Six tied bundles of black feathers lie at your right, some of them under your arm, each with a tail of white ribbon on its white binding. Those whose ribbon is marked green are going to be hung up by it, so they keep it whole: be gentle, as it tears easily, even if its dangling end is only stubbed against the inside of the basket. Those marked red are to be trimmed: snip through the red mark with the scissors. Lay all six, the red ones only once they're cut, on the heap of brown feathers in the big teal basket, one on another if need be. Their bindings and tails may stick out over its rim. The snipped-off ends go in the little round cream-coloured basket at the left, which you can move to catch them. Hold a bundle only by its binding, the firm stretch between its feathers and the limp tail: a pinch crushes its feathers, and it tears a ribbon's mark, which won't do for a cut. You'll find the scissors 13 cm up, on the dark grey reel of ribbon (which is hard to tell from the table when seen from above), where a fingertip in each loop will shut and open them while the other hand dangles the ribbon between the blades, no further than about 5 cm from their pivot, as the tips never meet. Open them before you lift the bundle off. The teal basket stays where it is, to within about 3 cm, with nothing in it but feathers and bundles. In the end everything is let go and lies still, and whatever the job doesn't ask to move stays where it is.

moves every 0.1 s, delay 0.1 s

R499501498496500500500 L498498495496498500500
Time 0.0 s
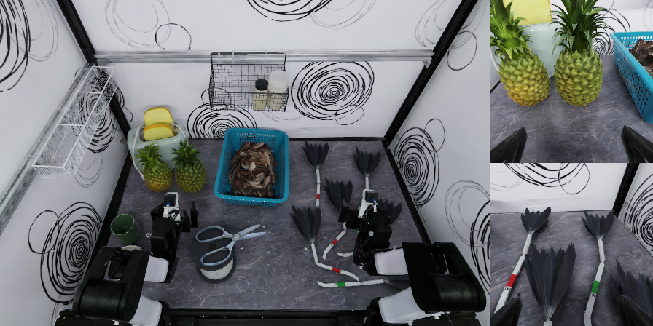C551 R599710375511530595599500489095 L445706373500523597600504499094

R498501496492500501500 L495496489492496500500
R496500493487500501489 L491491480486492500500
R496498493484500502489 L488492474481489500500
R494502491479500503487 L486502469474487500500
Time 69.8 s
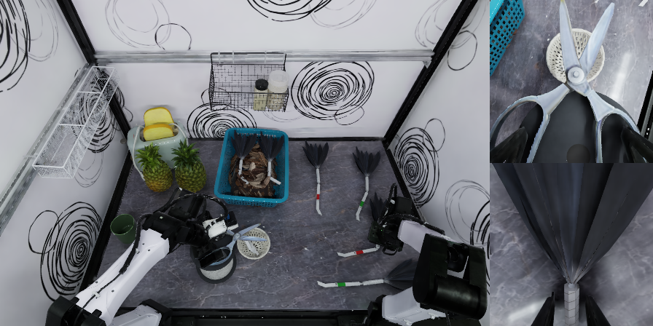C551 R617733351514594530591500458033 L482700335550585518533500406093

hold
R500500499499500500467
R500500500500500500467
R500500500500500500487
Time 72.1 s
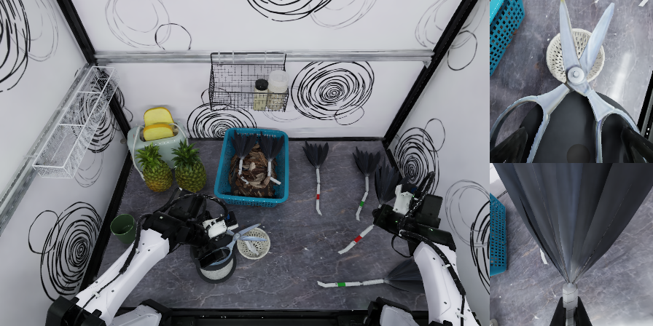C551 R598694355486569571586544474010 L482700335550585518533500406093

R458476503518502511491
R461475504518504510491
R463474505518505510491
R464473505518506510491
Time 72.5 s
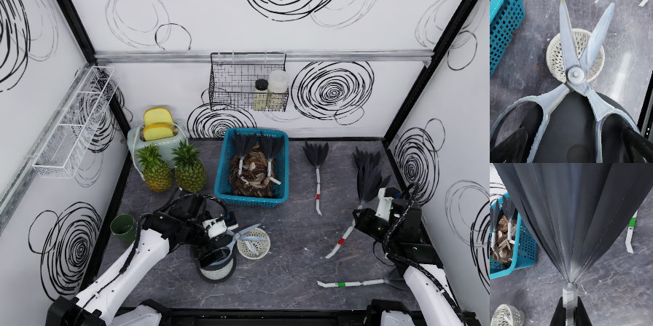C551 R584691354477559577583553484010 L482700335550585518533500406093

R466472506518507511491
R467472506519507512491
R468470506519508512491
R468469506520508513491
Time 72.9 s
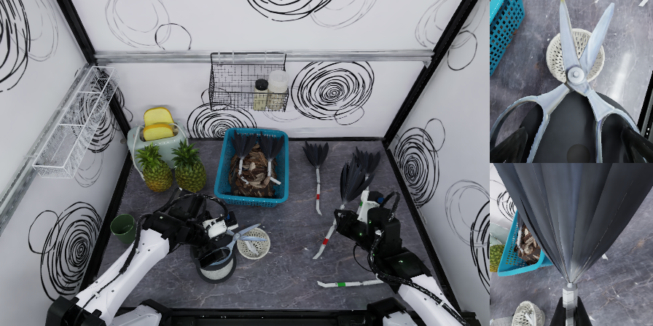C551 R567689353471547584579560494010 L482700335550585518533500406093

R467466506521508513491
R468466506520509514491
R468466506520509515491
R468466506520509515491
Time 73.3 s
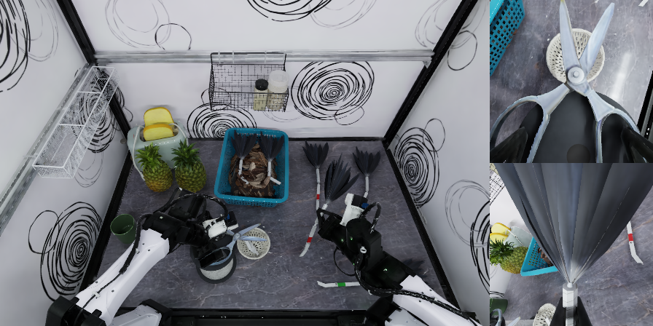C551 R553684353467532589575566504010 L482700335550585518533500406093

R469465505520508516491
R468463504520507517491
R467461502521507519491
R466463500521506519491
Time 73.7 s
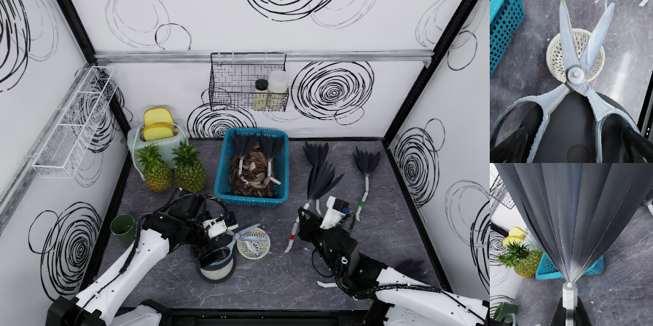C551 R541683353466520592572568512010 L482700335550585518533500406093

R466468498517506517491
R467469497513505514491
R467470496510505513491
R468469497508505512491
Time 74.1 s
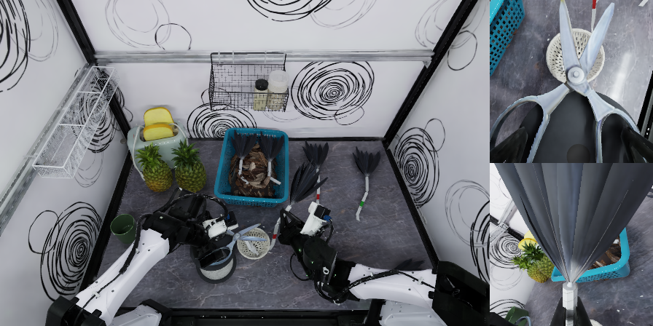C551 R526682352466508594568571519010 L482700335550585518533500406093

R476474497506505510491
R481480497505504508491
R484483498504504507491
R484485498503503506491
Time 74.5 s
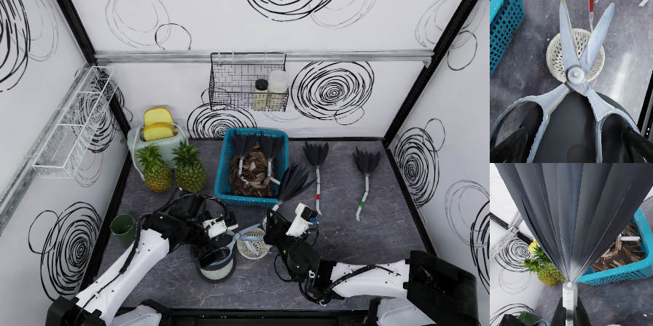C551 R519680351467503594566573520010 L482700335550585518533500406093

R485486498503503506491
R488485497503502506491
R492486498503502505491
R493486498502502505491
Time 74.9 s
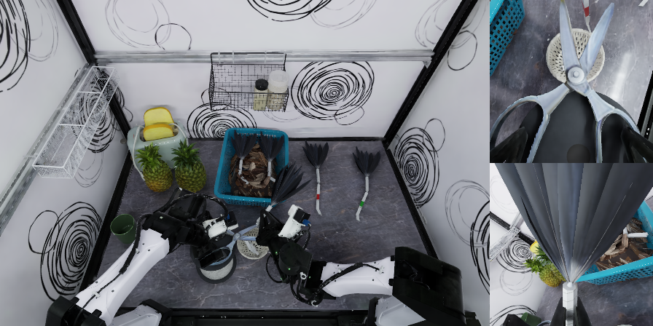C551 R514680351468502595565573520010 L482700335550585518533500406093

R491486498502502505491
R489487497502501505491
R488488497502501504491
R491488498502501504491
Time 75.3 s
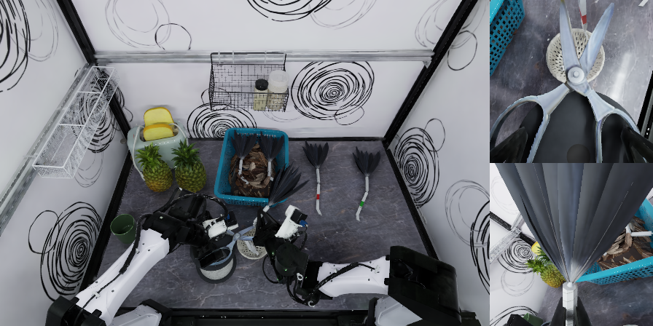C551 R512680351469502595565573520010 L482700335550585518533500406093

R494487498502501504491
R497488498502501504491
R497488498502501504491
R497488498502501504491
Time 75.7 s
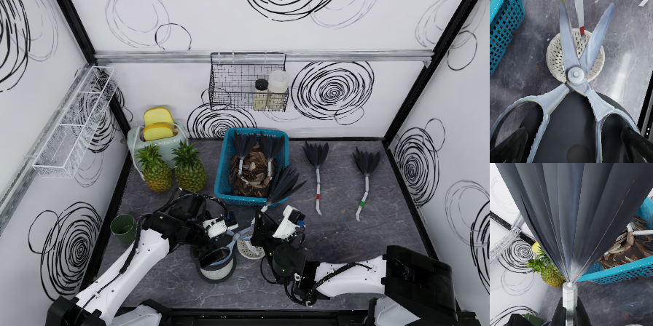C551 R511680350469501595565573520010 L482700335550585518533500406093

R497489498502501504491
R497490499501500504491
R499494500
R500497500
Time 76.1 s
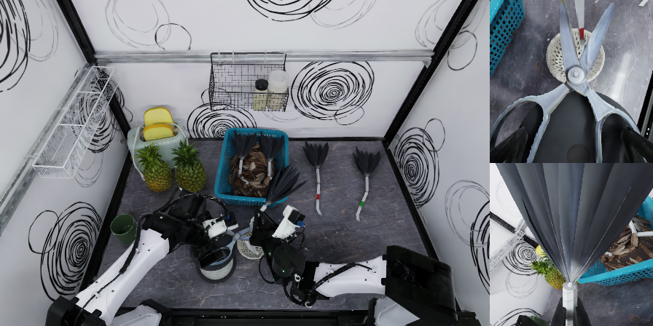C551 R510677350469499595563575521010 L482700335550585518533500406093

hold
hold
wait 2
L500500500500500500460
L500500500500500500460
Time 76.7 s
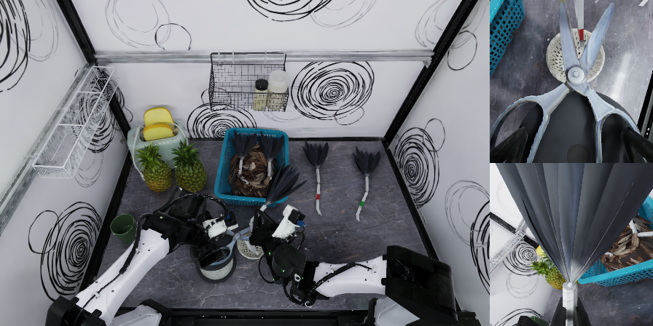C551 R510677350469499595563575521010 L482700335549585518533501405074

L502498501500500499460
L504496502501499498465
L504497502501499498475
L504497504501499498485
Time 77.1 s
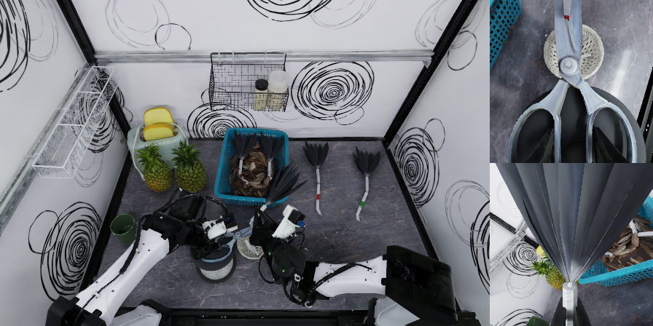C551 R510677350469499595563575521010 L481701334549586517532500405035

L504497503501499498485
L503497503501499498485
L503497503501499498540
L503497502500499498540
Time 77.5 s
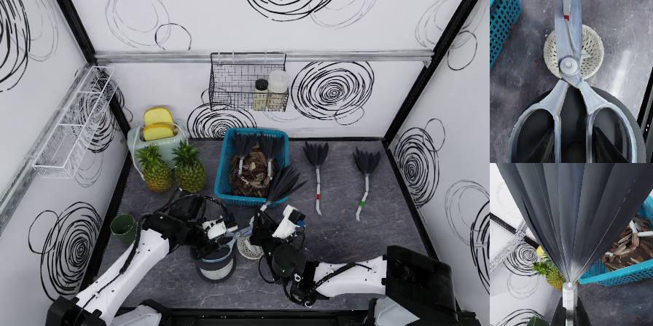C551 R510677350469499595562576521010 L482700333550585515532498405047

L502498506502499499540
L500499511504499500520
L499499511505499501514
L499500513506499501500
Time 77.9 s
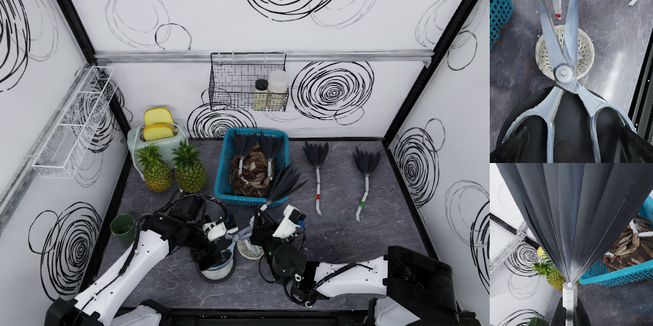C551 R510677350469499595562576521010 L482700331551585512532495405092

L499500514506499502500
L499500514506499502500
L499500514506499502500
L498500514506499502500
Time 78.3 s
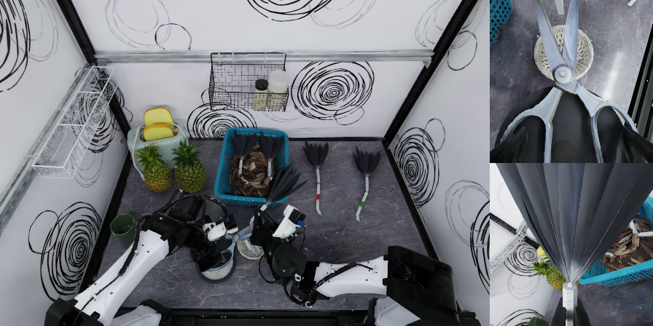C551 R510677350469499595562576521010 L482700331551585512532495405092

L499500514506499502500
L499500514506499502500
L499500514506499501500
L499500514506499501500
L499500514506499502500
L499500514506499502500
L498500514506499502500
L499500514506499501500
L499500514506499502500
L499500514506499502500
L499500514506499502500
L499500514506499501500
R501496505499500498491 L499499511505499501500
R503492509498500497491 L499498508504499501500
R503486520494499494491 L499497506502499501500
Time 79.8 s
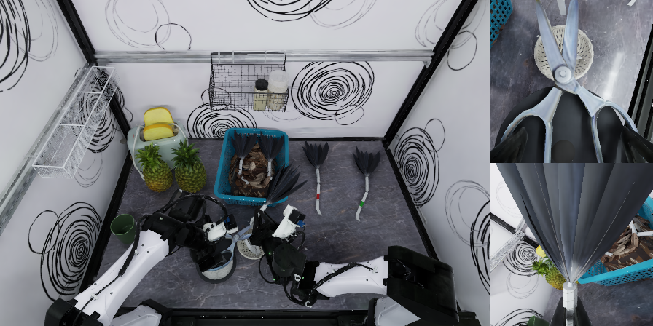C551 R510677350469501595564574520010 L482700331551585512532495405093

R504481530492499492491 L499497503501500500500
R502488537488498488491 L499497503
R498502538485496484491 L499497503
R495517537482495481491 L499496504
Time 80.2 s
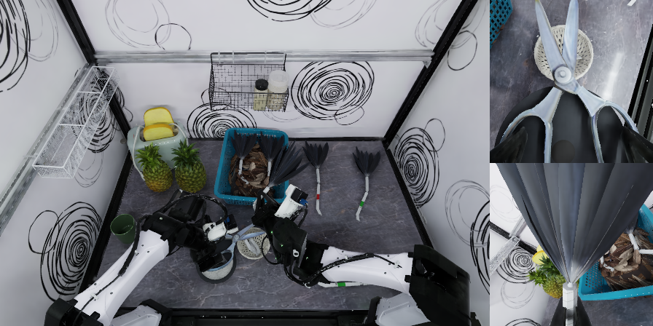C551 R513668361472506596567573515010 L482700331551585512532494405093

R494525537481495480491 L499496504
R492535536480495479491 L500496505503500500500
R492542535480495479491 L500496506503500500500
R493545533480495479491 L500497507504500501500
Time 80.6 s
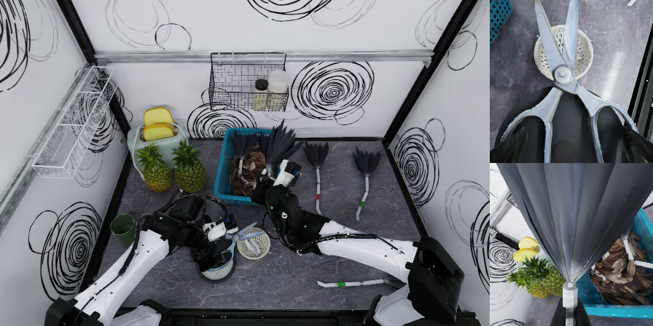C551 R512669376473527592578563505010 L482700331551585512532494405093

R494544532481495480491 L500497508504500501500
R495543531482495481491 L500497509505499501500
R496543530483495481491 L499497511505499501500
R496542530483495481491 L499497512506499501500
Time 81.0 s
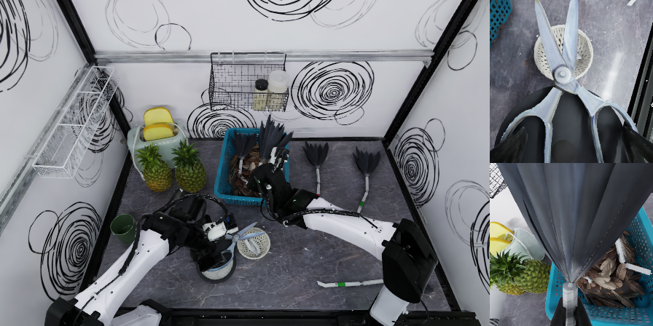C551 R511678388476546585587550497010 L482700331551585512532494405093

R497542530483496481491 L499497513507499501500
R498542531483496481491 L499497513506499501500
R499543530483496481491 L499497513506499501500
R501544528482496481491 L500497513506499501500
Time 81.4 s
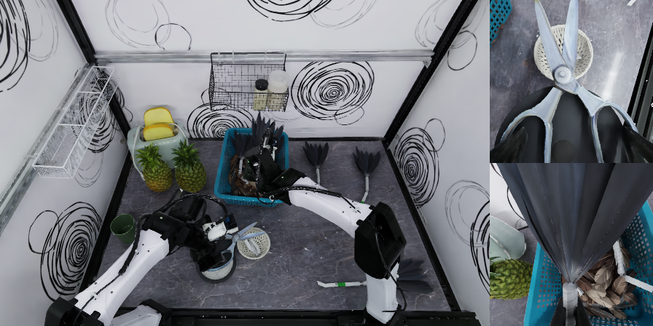C551 R509686400482561577593536493010 L482700331551585512532494405093

R502546527481497480491 L500497513507499501500
R504549526484497482491 L499497513507499501500
R507548527487496485491 L500497513506499501500
R508539520491496489491 L500497512506500501500
